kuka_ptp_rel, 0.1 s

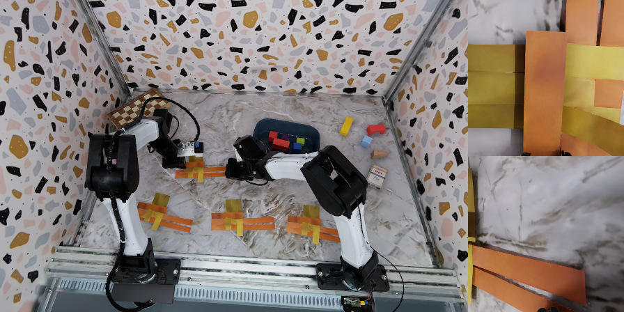R joints 43 122 72 -3 -15 45, 343 72 15, 26 58 -77, 15 -81 -56, 0. L joints -2 115 76 -48 17 78, 369 240 27, 4 -30 -95, -99 -15 1, 16. Camera -143 18 893, 54 3 -84, 3 -100 -2

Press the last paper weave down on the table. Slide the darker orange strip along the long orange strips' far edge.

R: PTP_REL {A1 -0.11, A2 -0.04, A3 -0.16, A4 0.23, A5 -0.13, A6 -0.02}
L: PTP_REL {A1 0.04, A2 -0.01, A3 -0.19, A4 0.18, A5 0.01, A6 0.06}
L: GRIP(12.6)
